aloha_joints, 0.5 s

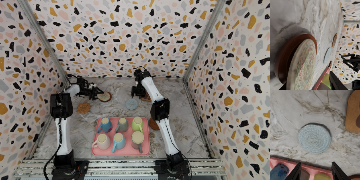R joints 21 149 153 -89 -14 22, 458 -88 99, 1 24 -97, 0 -97 -24, 55. L joints 3 141 110 -44 56 -19, 515 202 54, 20 -82 -53, 15 -51 85, 55. Camera -137 -56 886, 65 -2 -76, -1 -100 2
[0.055, 2.466, 1.916, -0.776, 0.978, -0.336, 0.60, 0.373, 2.601, 2.670, -1.559, -0.236, 0.390, 0.59]

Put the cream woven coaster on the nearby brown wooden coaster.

[0.042, 2.484, 2.046, -0.940, 0.791, -0.290, 0.61, 0.373, 2.601, 2.670, -1.559, -0.236, 0.390, 0.61]
